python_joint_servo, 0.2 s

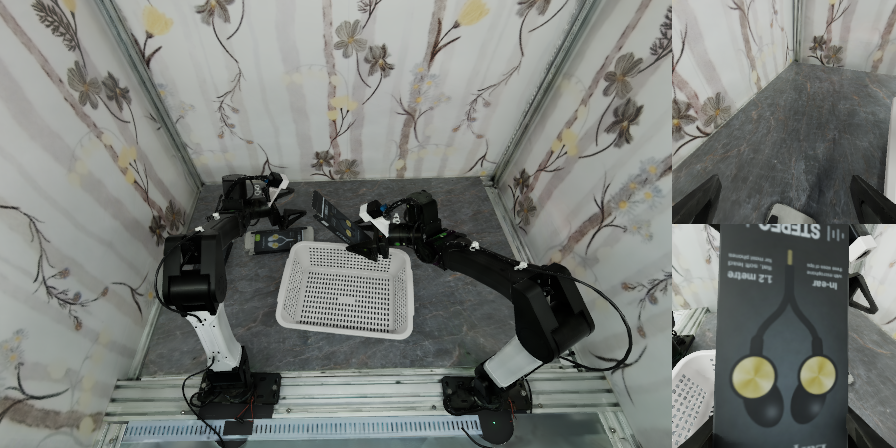R joints 29 92 60 8 -52 -18, 315 22 224, 11 96 -26, 99 -12 -2, 69. L joints 5 107 69 8 62 28, 467 191 187, 45 -86 -25, -89 -46 -2, 94. Camera -155 44 883, 61 3 -79, 2 -100 -2
right.servo_j([0.498, 1.612, 1.043, 0.145, -0.905, -0.322])
right.gripper.move(0.069)
left.servo_j([0.092, 1.867, 1.211, 0.133, 1.090, 0.487])
left.gripper.move(0.094)

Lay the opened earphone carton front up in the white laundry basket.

right.servo_j([0.535, 1.575, 1.078, -0.172, -0.766, -0.501])
right.gripper.move(0.059)
left.servo_j([0.117, 1.925, 1.366, -0.295, 0.924, 0.828])
left.gripper.move(0.095)
